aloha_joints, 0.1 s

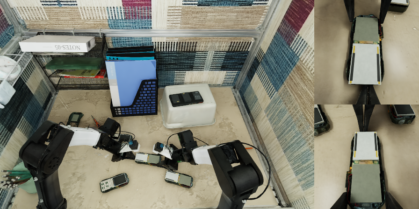R joints 23 103 41 3 -43 -49, 273 -65 21, 7 77 -64, 99 -11 -2, 53. L joints -22 110 53 -17 44 65, 280 64 14, -8 -72 -69, -100 7 4, 0. Camera -101 -67 879, 64 3 -77, 6 -100 1
[-0.391, 1.913, 0.931, -0.296, 0.766, 1.128, 0.00, 0.403, 1.797, 0.707, 0.048, -0.742, -0.851, 0.59]

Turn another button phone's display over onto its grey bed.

[-0.374, 1.910, 0.902, -0.162, 0.941, 1.094, 0.00, 0.403, 1.797, 0.707, 0.048, -0.742, -0.851, 0.49]
